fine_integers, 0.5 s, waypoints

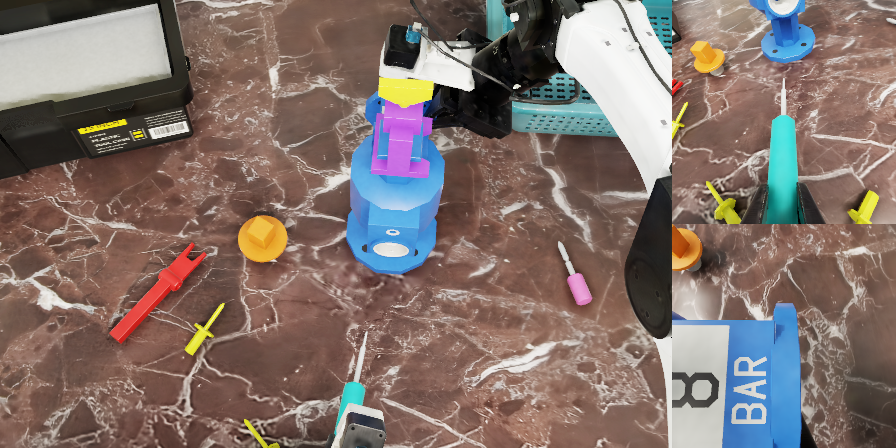R 470 -96 98, 4 56 -83, 99 -10 -2, 9. L 122 3 86, 81 -10 -57, -23 -96 -15, 19. Camera 7 -2 857, 41 1 -91, 0 -100 -1
46969,-9616,9800,-19866,-17854,-5874,891,12218,275,8572,-27304,4278,-14405,1927

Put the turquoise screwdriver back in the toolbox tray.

47003,-9625,9805,-19810,-17815,-5718,0,16606,-2147,10572,-26216,2773,-18834,0
